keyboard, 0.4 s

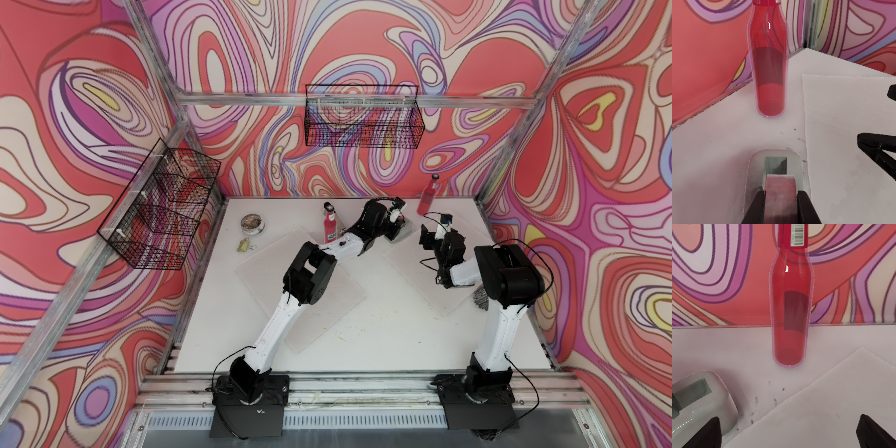R 367 790 638, 3 20 98, 100 0 -3, 78. L 242 779 663, 74 33 59, 62 1 -79, 16. Camera 883, 1 77 64, 100 -1 0

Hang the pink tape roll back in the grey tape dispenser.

L> f1 x16
